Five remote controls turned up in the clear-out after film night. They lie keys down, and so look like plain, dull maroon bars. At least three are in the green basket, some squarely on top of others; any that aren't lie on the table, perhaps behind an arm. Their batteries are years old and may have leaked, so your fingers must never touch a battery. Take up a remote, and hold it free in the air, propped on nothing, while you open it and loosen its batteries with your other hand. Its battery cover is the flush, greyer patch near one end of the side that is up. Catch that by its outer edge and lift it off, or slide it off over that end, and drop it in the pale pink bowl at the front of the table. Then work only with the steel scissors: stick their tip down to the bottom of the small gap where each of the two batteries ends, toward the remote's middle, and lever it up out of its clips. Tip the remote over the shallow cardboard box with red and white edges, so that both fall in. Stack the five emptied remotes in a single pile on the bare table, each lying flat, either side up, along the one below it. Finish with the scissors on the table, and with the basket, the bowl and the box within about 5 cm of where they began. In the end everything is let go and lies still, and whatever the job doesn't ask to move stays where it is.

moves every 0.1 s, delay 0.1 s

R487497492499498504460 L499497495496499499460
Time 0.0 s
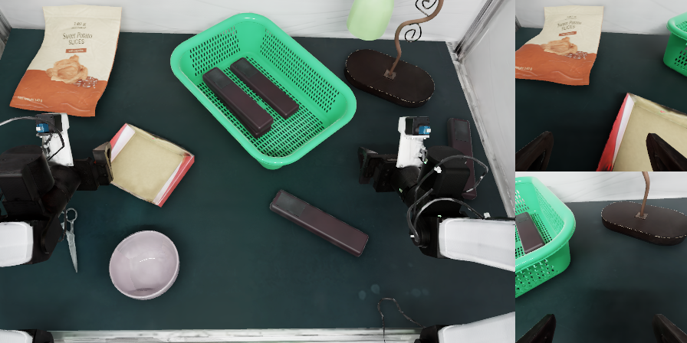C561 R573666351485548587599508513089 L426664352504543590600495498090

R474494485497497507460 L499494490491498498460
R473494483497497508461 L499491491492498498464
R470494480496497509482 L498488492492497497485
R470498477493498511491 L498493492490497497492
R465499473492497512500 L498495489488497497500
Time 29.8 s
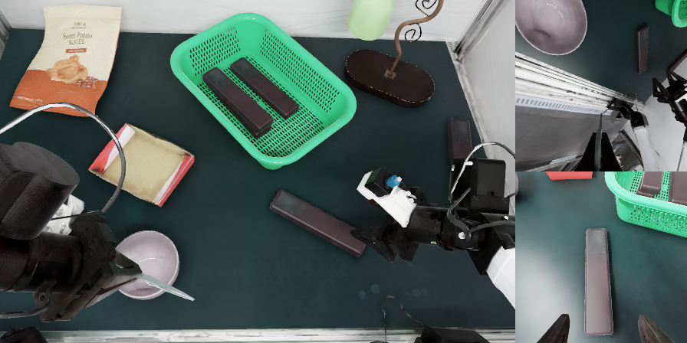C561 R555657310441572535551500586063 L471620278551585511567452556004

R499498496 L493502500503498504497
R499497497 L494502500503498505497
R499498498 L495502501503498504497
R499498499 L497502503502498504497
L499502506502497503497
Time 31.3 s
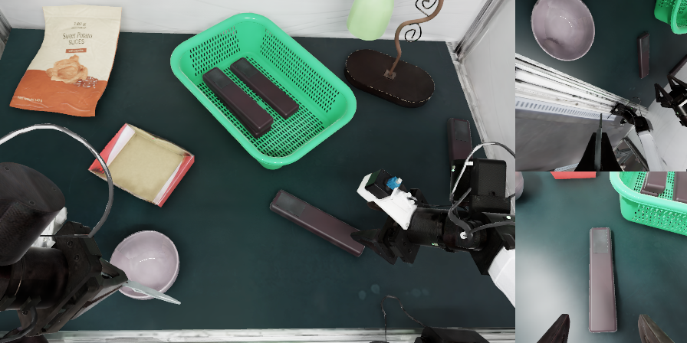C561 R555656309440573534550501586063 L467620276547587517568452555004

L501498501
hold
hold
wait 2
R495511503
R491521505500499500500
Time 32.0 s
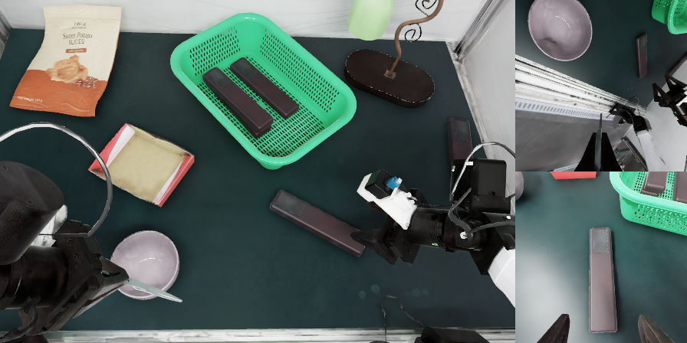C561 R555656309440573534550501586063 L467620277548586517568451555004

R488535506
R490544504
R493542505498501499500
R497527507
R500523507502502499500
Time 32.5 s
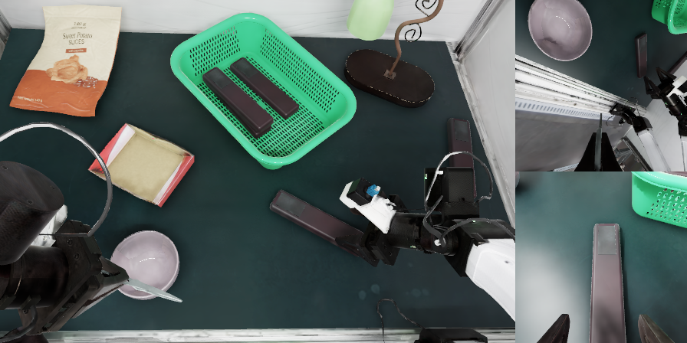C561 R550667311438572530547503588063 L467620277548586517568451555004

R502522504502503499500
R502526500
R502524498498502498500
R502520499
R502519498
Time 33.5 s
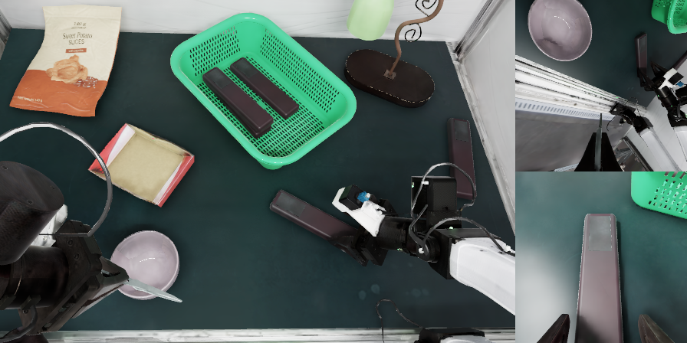C561 R550676313437570534547500588063 L467620277548586517568451555004

R503512495497502498500
R503511494497502497500
R503511493497502497500
R503511493496502498500
R503510494497502498500
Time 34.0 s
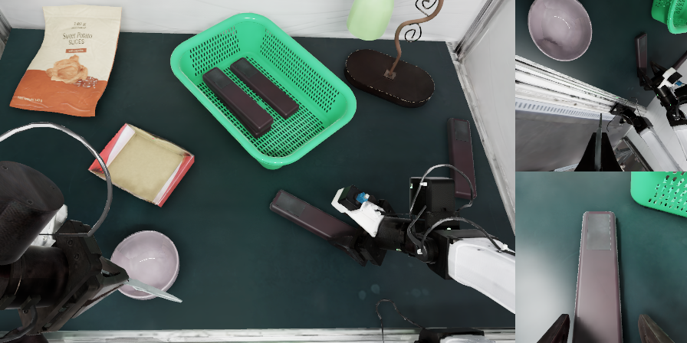C561 R550677313438571534548500588063 L467620277548586517568451555004

R502507496
R501504498
hold
hold
hold
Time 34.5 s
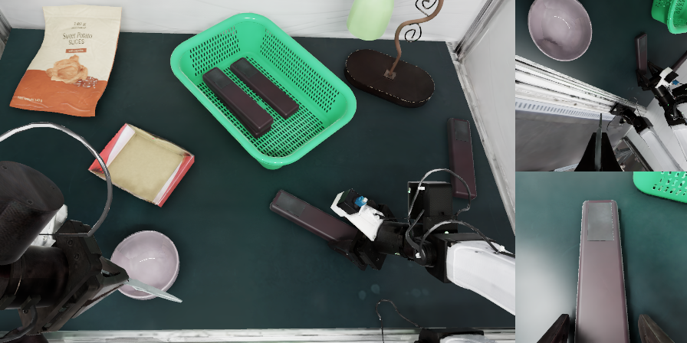C561 R550679312440572534549501587063 L467620277548586517568451555004

hold
hold
R500502499500499500460
R500505500500500500460
R500504500500500500460
R501504499500500500460
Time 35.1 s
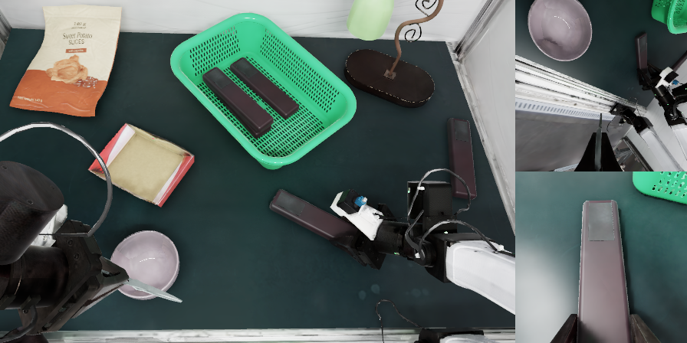C561 R550679313439572534549500587047 L467620277548586517568451555004

R501504498499500499460
R501504498
R501489498
R501474497
R501471498
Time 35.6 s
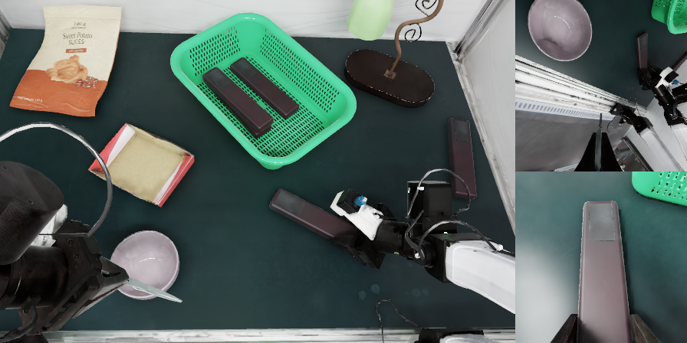C561 R550679312439572534549501587047 L467620277548586517568451555003

R494462500500498499490
R488459497499497499490
R485459495498497499490
R483457494498494496490 L499500502506500502497
R481458492496492492490 L499499504512501504497
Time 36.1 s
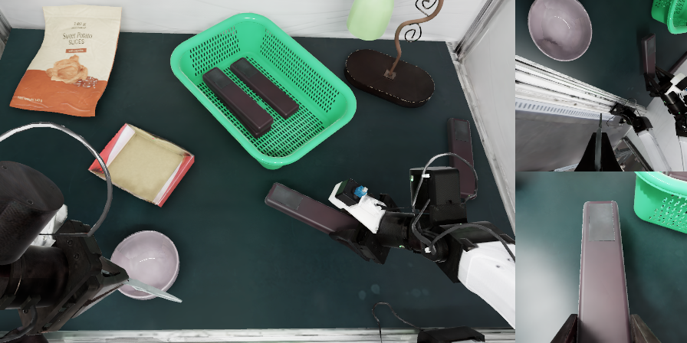C561 R547666311440573532546499589047 L467620277548586517568451554003

R483464492496492491490 L499499506514501504497
R483463490496492491490 L498500509516500504497
R484465489496493491490 L497501512517498505497
R481463488496492491490 L498502512517499506497
R478462489496492491490 L498501513518498505497
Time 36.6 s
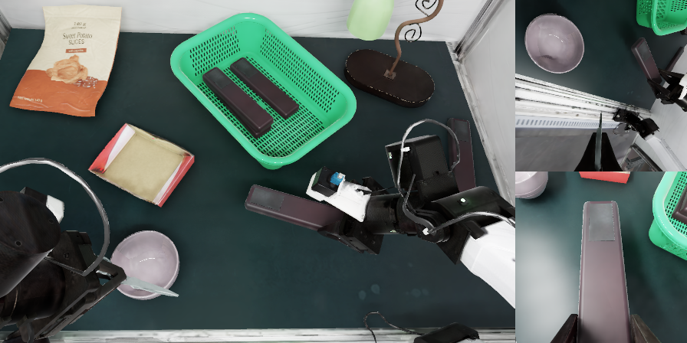C561 R539653309444580522534498594047 L467619277546584528572446543003

R477463488496492490490 L497500515518497505497
R477465487496493490490 L496499514519497505497
R476469486497493489490 L497499515519497505497
R474473485497493489490 L497499514520498505497
R474476486497493489490 L496499514519497504497
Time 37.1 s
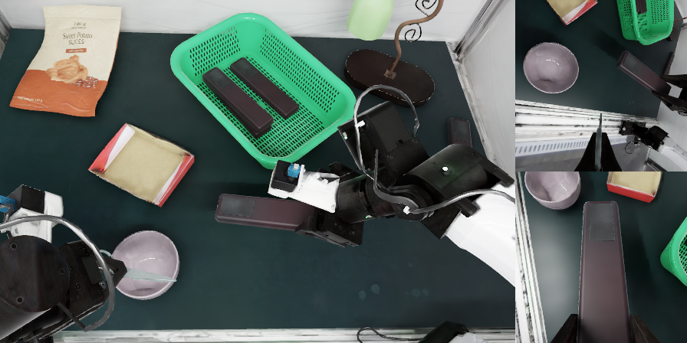C561 R525639304452587510518498598047 L467619280542579545578443527003

R471483486497493489490 L497498514520497504497
R469489486498493489490 L497497514520497504497
R469494486498492490490 L497497513520498504497
R472497488498493491490 L497497513520497504497
R477498492499495493490 L496497512520497503497
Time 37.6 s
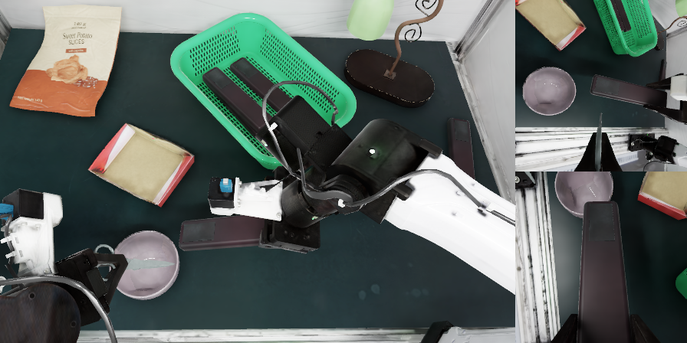C561 R511636298465594500503501600047 L466619282539570560582444512003

R481497494500496495490 L497497511518497503497
R486496496500497496490 L497497510516497502497
R490497498 L499500510512497501497
R494499500 L500504509508497500497
R496500500 L501506507506497500497
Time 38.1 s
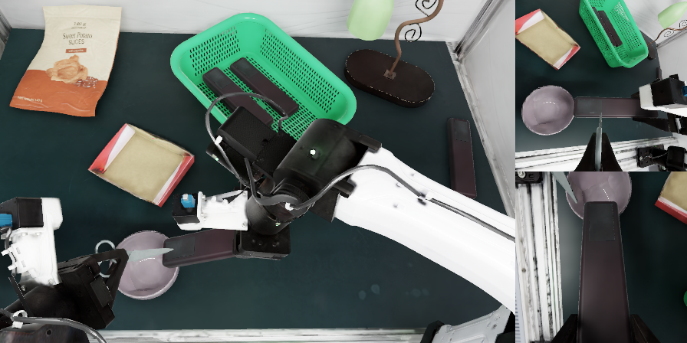C561 R504639295472596496498503600047 L466620285537561570584445503003

R496502501 L503506506505498500497
R495504500 L503506506505499500497
R495506500 L503506506504499501497
R495506501 L502506505504499501497
R495503502 L502504504504499501497
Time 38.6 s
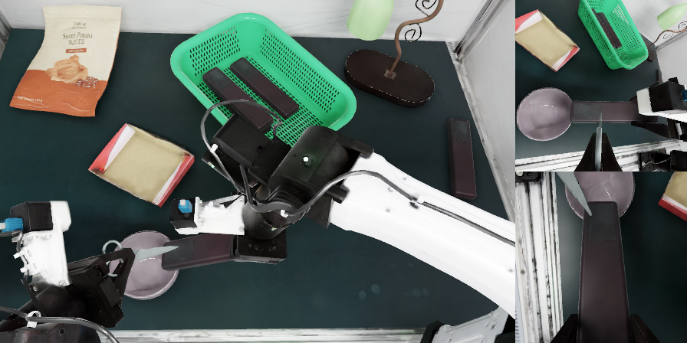C561 R503641295473596496498503600046 L467622286537559572583445502003

R496500502 L501503503503499501497
R496498502 L500501503503499501497
R497497502 L499501503503499501497
R498498502 L499501503503499501497
R498498502 L499501503503499501497
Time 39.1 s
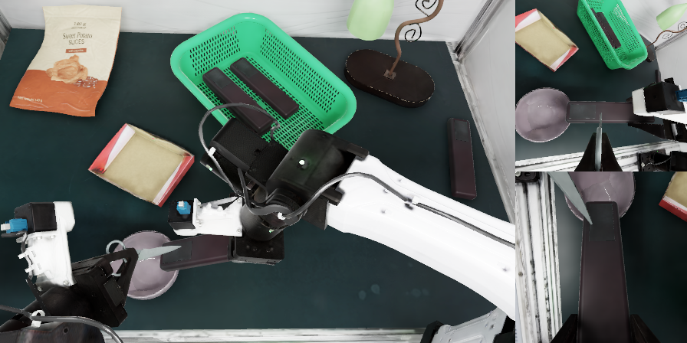C561 R502642295472596497498503600046 L468623286538558572583444502003

R498498502 L498501503503499501497
R499498501 L499500502
R499498501
R499498501
R499498501
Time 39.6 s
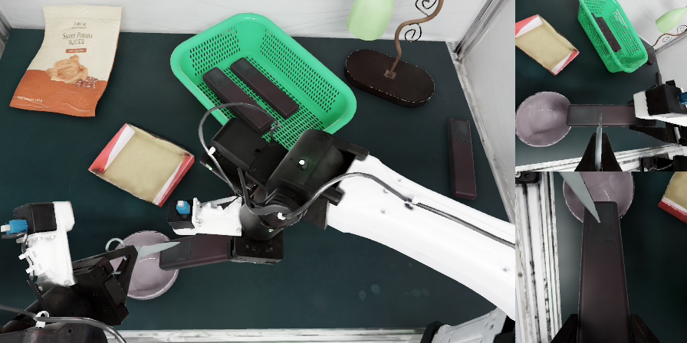C561 R502642295472596497498503600046 L468623287536557574583445501003

R499498501
R499498501
R499498501
R499498501
R499498501
R499498501
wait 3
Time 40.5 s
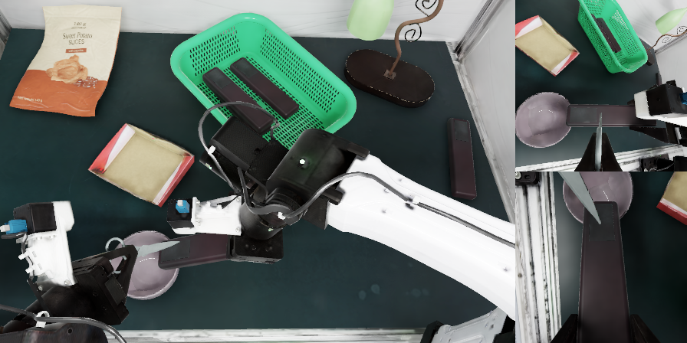C561 R502642295472596497498502600046 L468623287536557574583445501003

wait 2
L505507500
L509513500
L512516500
L514513500
L512507500
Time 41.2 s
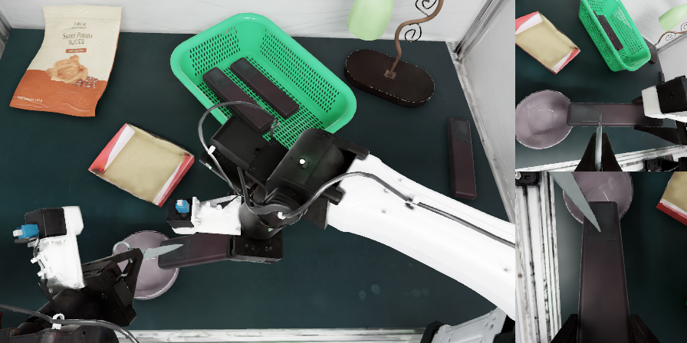C561 R502642295471596497498502600046 L469627287535557574584446501003

L510506500
L508506500
L507508500
L506506500
L507505500
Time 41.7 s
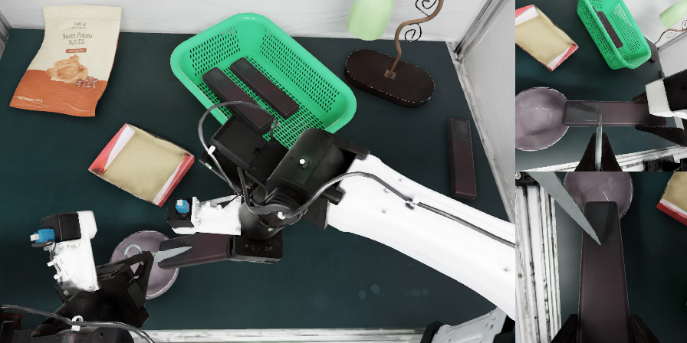C561 R502641295471596497498502600046 L472630287536557574584445501003

L507506500
L506507500
L505505500
L504503500
R499498499 L503503500
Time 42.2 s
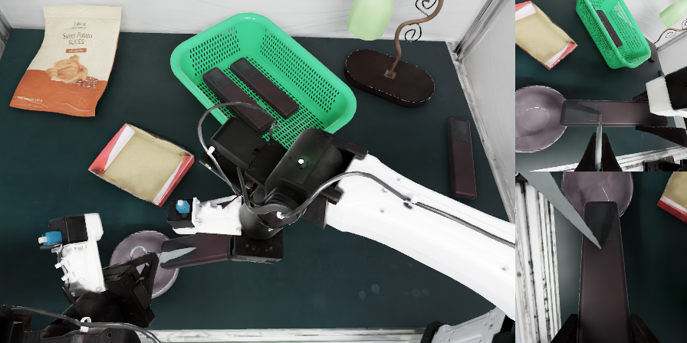C561 R502642295473596497498502600046 L473632287536556574583444501003

R499498499 L503503500
R499498499 L503503499
R499498499 L502502499
R498498499 L502502499
R498498499 L501502499
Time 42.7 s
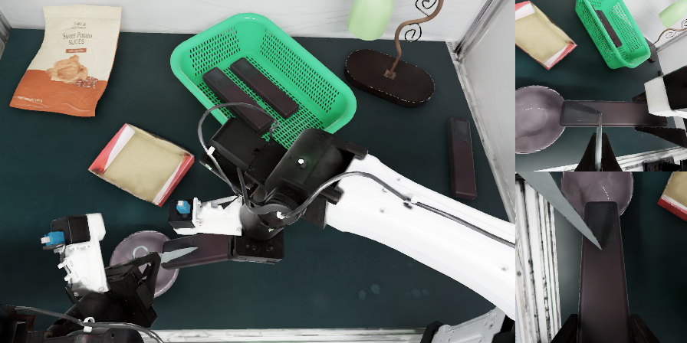C561 R502642295473596497498502600046 L474632287536556575583444501003

R497498499 L501502499
R497498500 L500502499
R497498500
R497498500
R497498500
R497498500
R497498500
R497498500
R498498500
R498498500
R498498500
R497499500
R498498500
R498498500
R498499500 L497502499
R498499499 L494504499
R498499500 L492505499
L491506499
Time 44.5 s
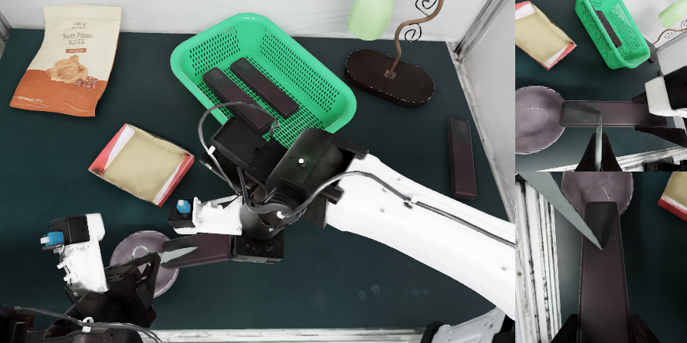C561 R502642295473596497498503600046 L473632287537555575583444501003

L491507499
L491508499499500503497
L490509499499500504497
L489509499499500504497
L488510498499500504497
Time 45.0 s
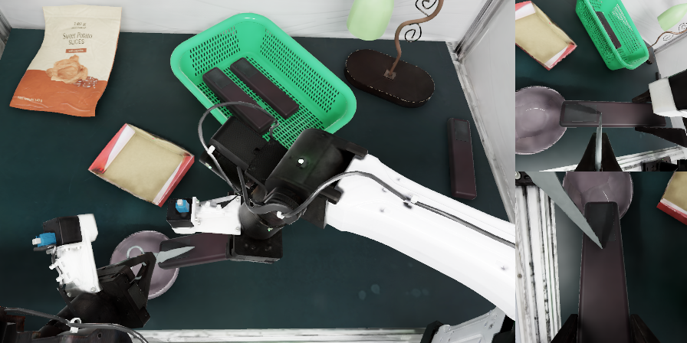C561 R501642295471596497498503600046 L472632287538554575581442501003

L488510498499500505497
R502499500 L487510498499500505497
R502500500 L487511498499500505497
R502500500 L488510499499500504497
R503500500 L491509499499500505497
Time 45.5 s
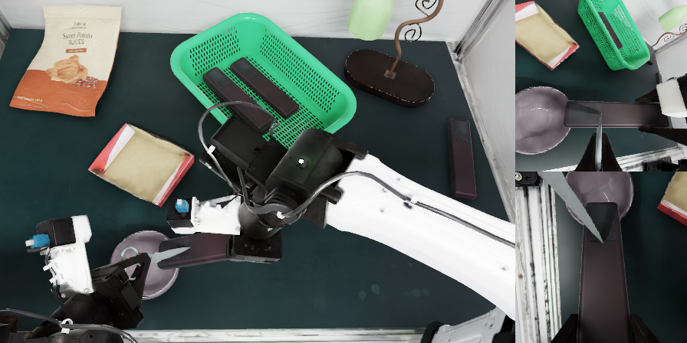C561 R501642295471596497498503600046 L470633287538554575581441501003

R503500500 L492508499499500505497
R503500500 L493508498499500505497
R503500500 L493508499499500505497
R503500500 L493508499499500505497
R502501500 L494506499499500504497
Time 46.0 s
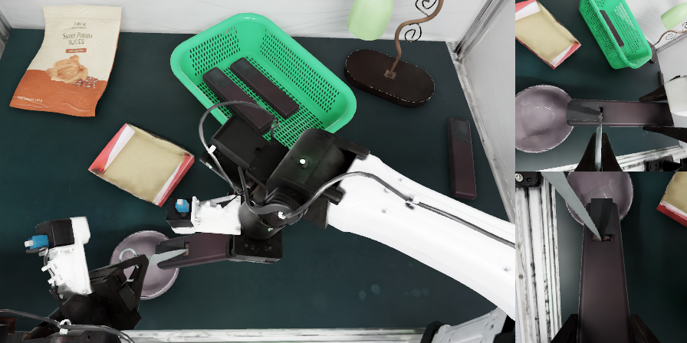C561 R501641295470595497498503600047 L469634287538555574581442502004

R503503501 L494505500500500504497
R503503501 L494504500500500504497
R503503501 L494504500500500504497
R503503501 L494504500500500504497
R503503501 L494504500500500504497
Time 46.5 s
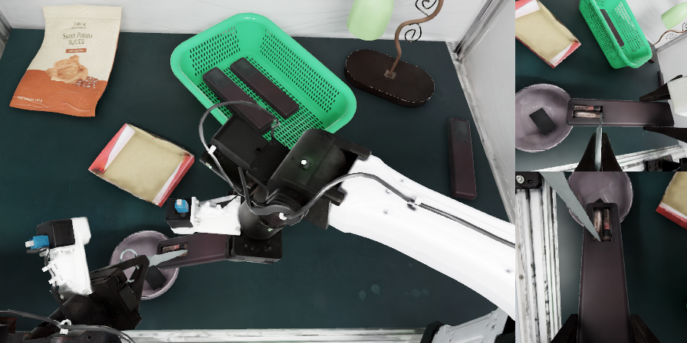C561 R501641295470595497497502600047 L469634287538555574581442502004

R503503501 L494504500500500504497
R503503501 L495504500500500504497
R503503500 L495503500500500504497
R503502500 L495504500500500504497
R503502500 L500499500500500504497
R503502500 L504494500500500504497
R503502501 L502487500500500504497
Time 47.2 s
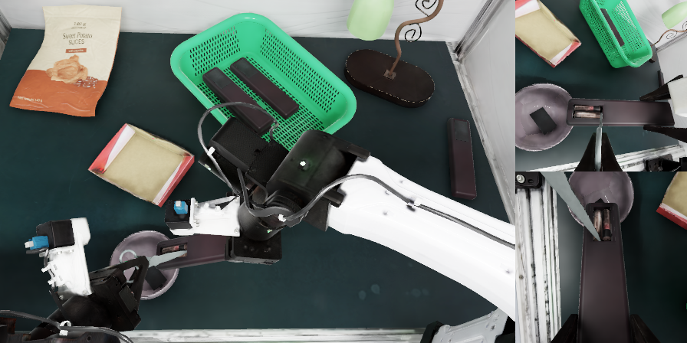C561 R501641295470595497497502600046 L469634287538556574582442502004

R502502501 L498481501
R502502501 L492476501
R502502501 L488473502
R502495502 L488462505502499498497
R502489503 L489452509503499497497
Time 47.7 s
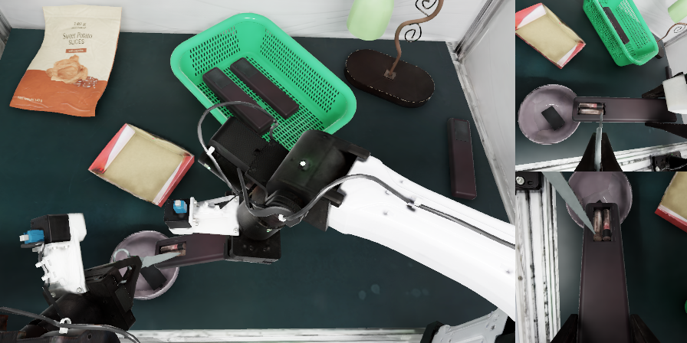C561 R501641295471596498497502600046 L466632286533561572587451502004

R497489502 L501450509504499490497
R493492504499501502490 L505453514504501490497
R492497506498502502490 L506458518504503492497
R490498508499503504490 L507455522505504492497
R488497511499505506490 L512450522507508490497
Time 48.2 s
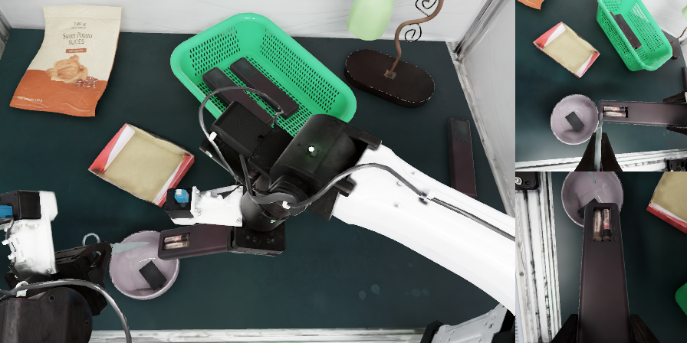C561 R502636297471596500499500600046 L458624289525566571592460505004

R486498511499505507490 L516451522508510490497
R483497513500505508490 L517451525510511489497
R480498515500506510490 L518452527511512490497
R478500516501506510490 L519454530513512490497
R477503519501506511490 L520455535514514492497
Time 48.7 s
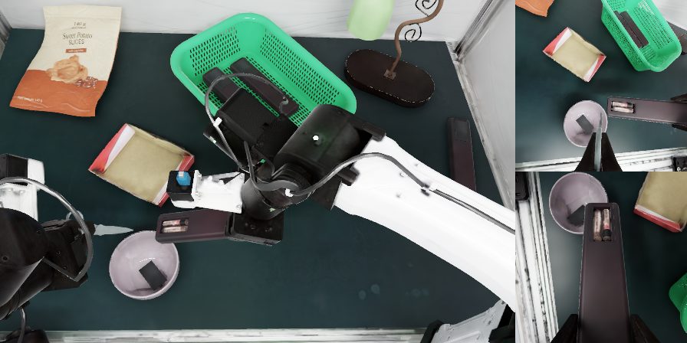C561 R501635301468595503506499600046 L453621294524572565594466503004

R476507520500507511490 L519456539516514493497
R474512524500508513490 L517456545518516494497
R473517525500509513490 L516457550520517496497
R471524527500510515490 L514459557522519499497
R468526530501511517490 L513461563524521501497
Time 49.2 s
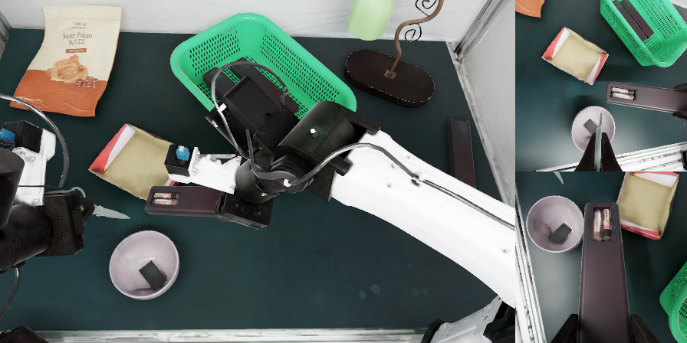C561 R497637310460591510517496598046 L452622303526577558596471495004

R469522527502510516490 L512460559525519501497
R468523529503511518490 L511462560527520503497
R467524530504512520490 L511465562529520505497
R471522527504510518490 L508463559529517504497
R472525527504512519490 L511471559529518506497
